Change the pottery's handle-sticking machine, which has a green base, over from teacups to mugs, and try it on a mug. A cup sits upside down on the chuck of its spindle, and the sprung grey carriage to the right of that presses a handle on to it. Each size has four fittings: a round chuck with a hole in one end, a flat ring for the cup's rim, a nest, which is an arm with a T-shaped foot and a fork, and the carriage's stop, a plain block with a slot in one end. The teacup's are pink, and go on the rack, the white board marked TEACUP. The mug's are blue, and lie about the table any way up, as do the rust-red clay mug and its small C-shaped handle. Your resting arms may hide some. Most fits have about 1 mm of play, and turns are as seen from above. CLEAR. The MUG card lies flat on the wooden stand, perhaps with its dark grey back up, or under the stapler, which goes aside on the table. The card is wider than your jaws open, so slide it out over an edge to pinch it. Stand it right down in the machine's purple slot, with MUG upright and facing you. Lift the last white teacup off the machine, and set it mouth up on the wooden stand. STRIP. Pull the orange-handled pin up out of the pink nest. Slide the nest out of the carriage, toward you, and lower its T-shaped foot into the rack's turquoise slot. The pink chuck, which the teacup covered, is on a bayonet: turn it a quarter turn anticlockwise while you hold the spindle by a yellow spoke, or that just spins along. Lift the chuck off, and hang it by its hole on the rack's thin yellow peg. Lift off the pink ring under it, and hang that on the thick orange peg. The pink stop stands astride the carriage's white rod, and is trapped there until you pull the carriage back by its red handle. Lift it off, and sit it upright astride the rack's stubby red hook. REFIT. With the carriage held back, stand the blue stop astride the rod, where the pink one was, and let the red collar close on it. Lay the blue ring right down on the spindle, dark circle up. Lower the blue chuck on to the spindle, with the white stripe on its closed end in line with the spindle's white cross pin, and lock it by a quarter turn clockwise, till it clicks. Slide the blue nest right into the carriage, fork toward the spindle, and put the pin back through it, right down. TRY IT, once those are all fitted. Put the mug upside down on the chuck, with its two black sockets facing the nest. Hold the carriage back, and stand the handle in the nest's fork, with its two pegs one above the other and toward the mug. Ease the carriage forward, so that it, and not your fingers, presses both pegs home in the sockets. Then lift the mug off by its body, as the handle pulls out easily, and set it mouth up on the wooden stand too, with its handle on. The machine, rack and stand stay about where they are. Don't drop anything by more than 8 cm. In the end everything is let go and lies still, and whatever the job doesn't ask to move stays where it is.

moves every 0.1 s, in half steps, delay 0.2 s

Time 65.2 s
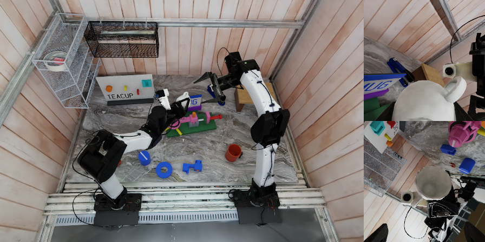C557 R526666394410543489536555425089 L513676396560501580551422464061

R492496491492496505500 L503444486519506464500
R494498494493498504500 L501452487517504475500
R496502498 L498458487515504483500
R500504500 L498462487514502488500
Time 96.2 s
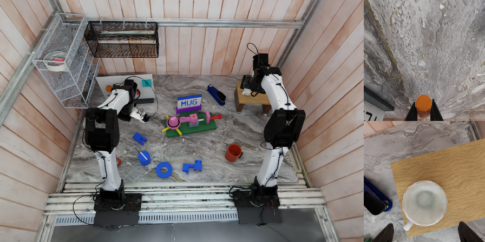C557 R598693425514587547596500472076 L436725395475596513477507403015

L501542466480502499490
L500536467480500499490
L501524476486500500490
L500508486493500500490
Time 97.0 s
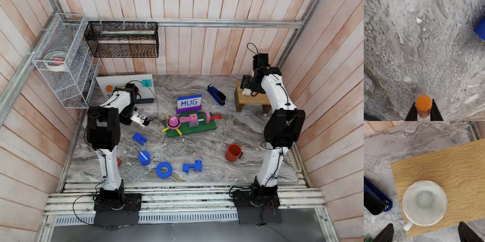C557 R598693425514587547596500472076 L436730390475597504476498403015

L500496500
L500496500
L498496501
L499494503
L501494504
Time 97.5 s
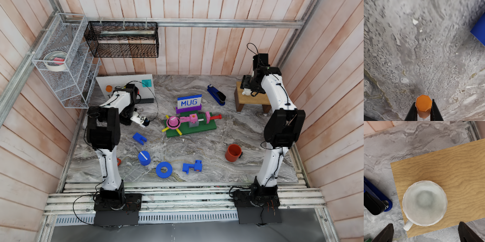C557 R598693425514587547596500472076 L436731390475597504476497403015

L499494503
L499494503
L499494503
L499494503
L499494503
L499494503
L499494503
L499494503
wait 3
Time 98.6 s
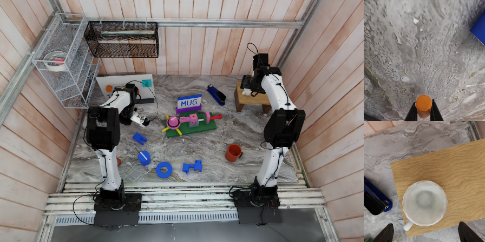C557 R598693425514587547596500472076 L436730390475597504476498403015

hold
L501510502
L499518503
L501524502
L500524500
L499528498
L499530498
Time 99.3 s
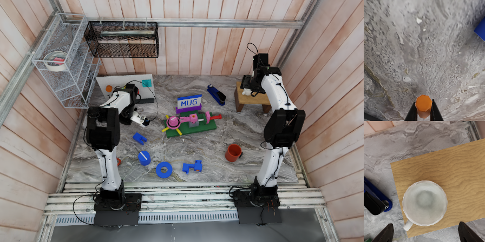C557 R598693425514587547596500472076 L436731390475597505476499403015

L501530497
L501532497
L499534498
L501534497
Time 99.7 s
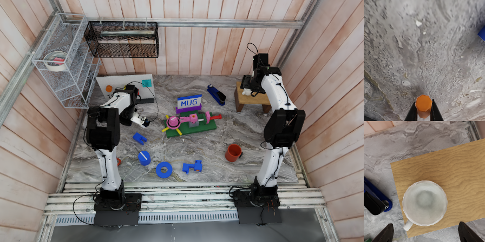C557 R598693425514587547596500472076 L436732391475597506476500403015

L499532496
L499530496
L498530494494500502490
L500530493494500502490
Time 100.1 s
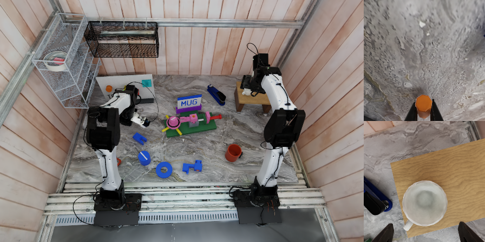C557 R598693425514587547596500472076 L436733391475597507476501403015

L499530491494500502490
L500526493493500500490
L501520494
L502508499
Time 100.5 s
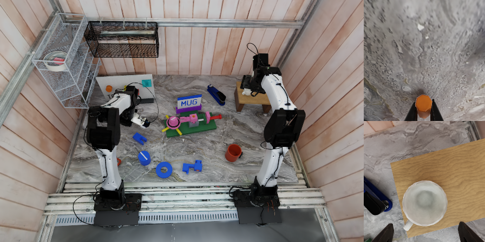C557 R598693425514587547596500472076 L436735390475597506476500403015

L502508499
L502508499
L503508498
L503506498497500499515
L503508498497500499515
L502506499497500499513
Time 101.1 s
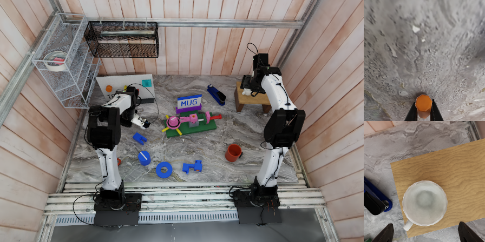C557 R598693425514587547596500472076 L436735390474596506476499403016

L501496502
L502496503
L502496503
L505476485494500499500
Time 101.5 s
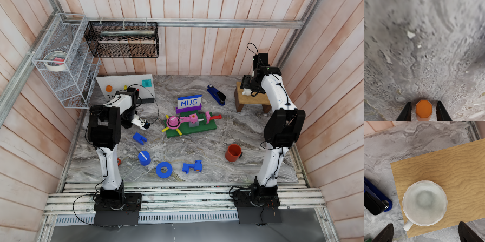C557 R598693425514587547596500472076 L436737390474597504476498403028

L510456467487498499500
L520424465489494498500
L530394473492492496500
L554368503507484488505
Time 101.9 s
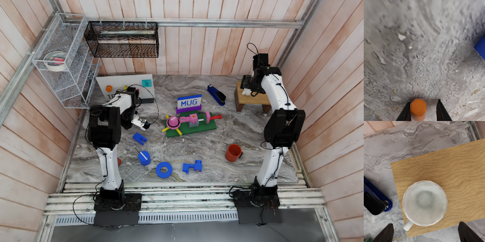C557 R598693425514587547596500472076 L437734387475597499476492403029

L573350527517478482505
L600352539525472469508
L621366538527466461505
L641400522520466454507
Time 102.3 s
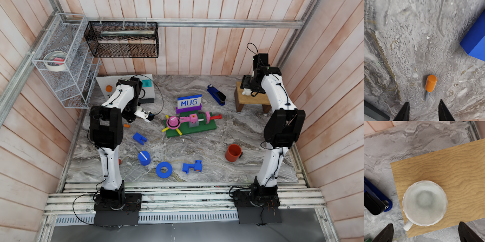C557 R598693425514587547596500472076 L448716395483598505482502402035

L656426515515464450505
L666454508507466445508
L670468508503466443505
L674476506501468440506
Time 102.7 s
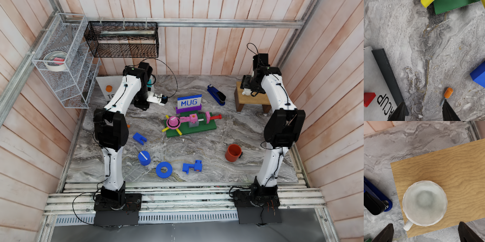C557 R598693425514587547596500472076 L468703400502599516494516401043

L676474506500468438500
L673480501498472439500
L671488498496476440500
L647504487492482448500
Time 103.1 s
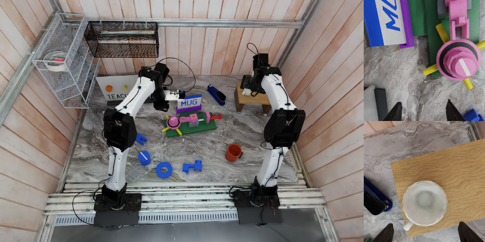C557 R598693425514587547596500472076 L495703399524596515510512401049

L624522478489486457500
L587530476489490469500
L562532478491492479500
L538512492497494485500
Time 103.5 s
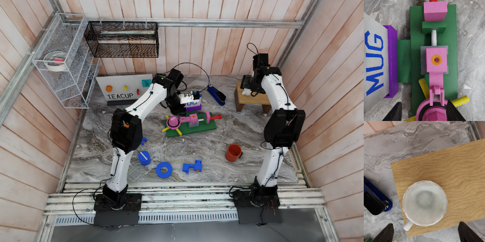C557 R598693425514587547596500472076 L516706394543590511519503402050

L524494503502496489500
L517482511505496489500
L511484509506498491500
L510484508504498492500
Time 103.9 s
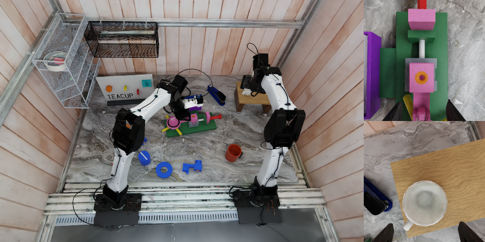C557 R598693425514587547596500472076 L521711391546588507521497402050

L510486508504498492500
L506486506504498495500
L505488504
L501490502
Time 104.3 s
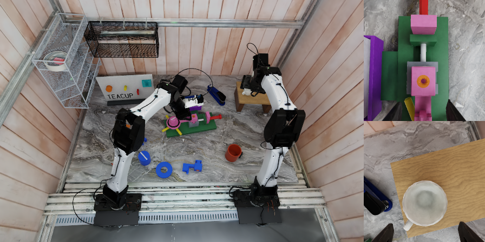C557 R598693425514587547596500472076 L522710392548587508521498402050

L500490500
L499490498
L499490498
L500490500
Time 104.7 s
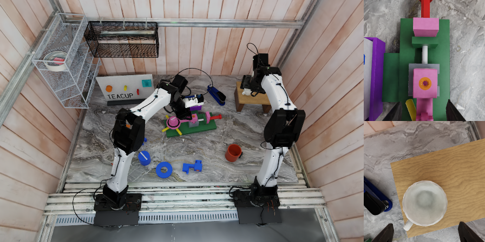C557 R598693425514587547596500472076 L522710393549587509522498402050

L500490500
L500490500
L500490500
L500490500
L500492500
L500494500
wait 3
